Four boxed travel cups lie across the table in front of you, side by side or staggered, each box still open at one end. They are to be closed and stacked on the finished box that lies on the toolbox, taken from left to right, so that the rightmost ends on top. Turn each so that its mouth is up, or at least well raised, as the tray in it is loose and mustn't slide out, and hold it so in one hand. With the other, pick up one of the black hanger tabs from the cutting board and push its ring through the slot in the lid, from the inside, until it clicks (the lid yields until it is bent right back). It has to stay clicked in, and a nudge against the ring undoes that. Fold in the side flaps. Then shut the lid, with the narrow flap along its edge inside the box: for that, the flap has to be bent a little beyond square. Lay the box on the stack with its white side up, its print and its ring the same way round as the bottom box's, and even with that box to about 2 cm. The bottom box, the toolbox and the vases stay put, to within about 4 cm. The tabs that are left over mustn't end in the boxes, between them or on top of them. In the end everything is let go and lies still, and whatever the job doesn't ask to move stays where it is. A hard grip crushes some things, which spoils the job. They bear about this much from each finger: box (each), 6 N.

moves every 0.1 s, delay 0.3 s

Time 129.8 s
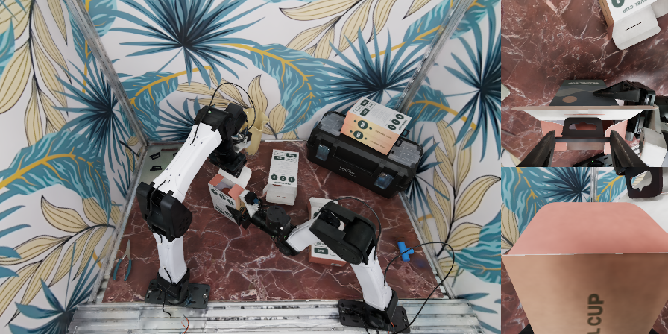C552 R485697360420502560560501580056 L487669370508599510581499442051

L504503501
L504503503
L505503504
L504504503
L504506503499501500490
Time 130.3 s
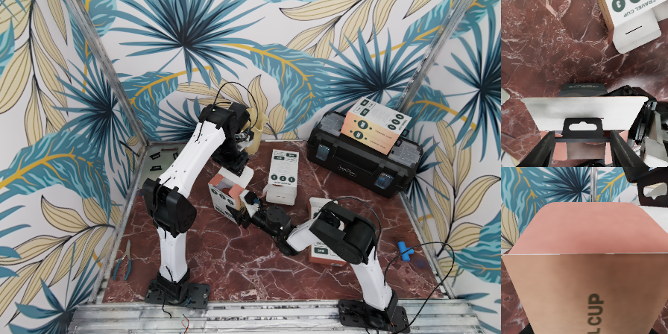C552 R485697360420502560560501580056 L489670373507599509581499442051

L503507502499501500490
L503510502498501501490
L503508502
L502506501
L502504501
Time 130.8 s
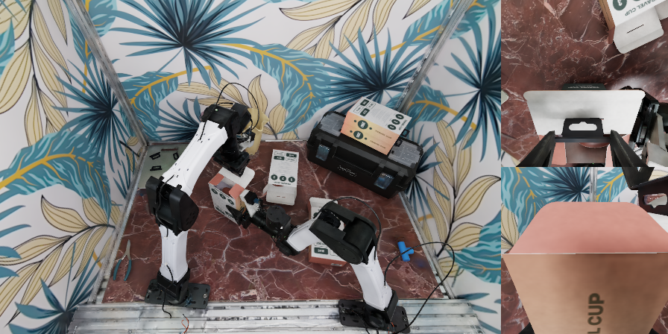C552 R485698360420503560560501580056 L489672373506600508581499442051

L502503501
L502503501
L502503501
L502503501
L502503501
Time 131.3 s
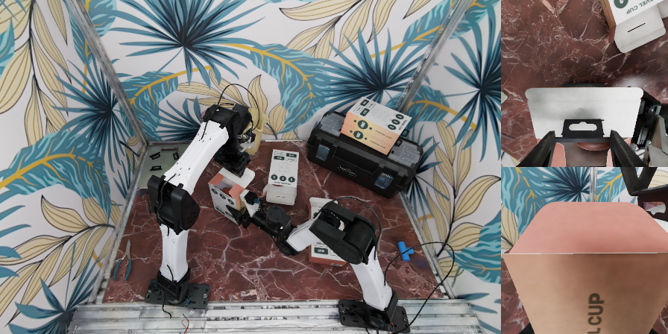C552 R485698360420503560560501580056 L489673373506600507581499442051

L502502501
L501502501
hold
hold
hold
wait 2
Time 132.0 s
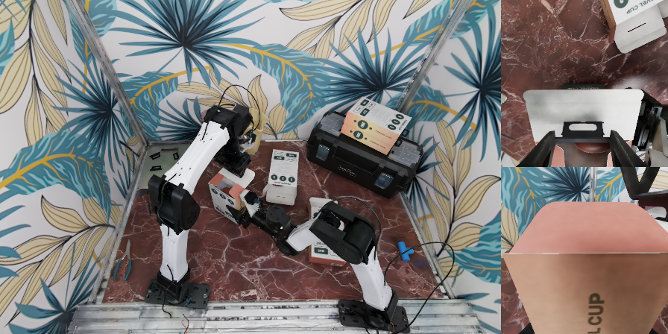C552 R485698360420503560560501580056 L490674374506600506581499441051

L501502500
L501504499
L501506499501500499490
L500505498
L499500497502500498514
L499500497501500499511
L499499497500500499508
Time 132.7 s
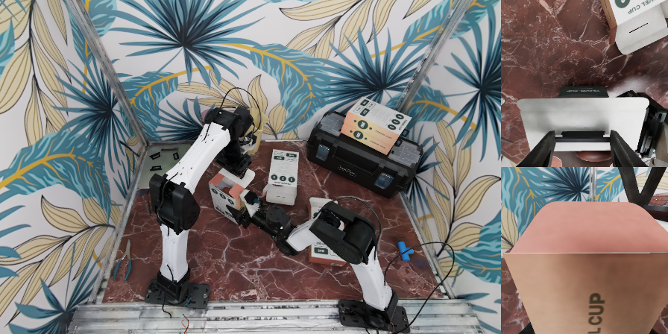C552 R486698360420503560560501580056 L490676374506600507581499441051

L498496496
L498496496
L498496496
L498490495501499499500
L497484495503499499500
L497484495
L497485495
L497487495
L497489495
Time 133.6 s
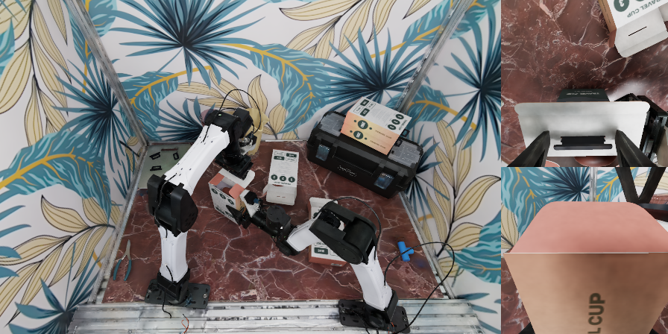C552 R485698360420503560560501580056 L491677374507599508581499441062

L497490495
L497490496
L497493497
L498496499
hold
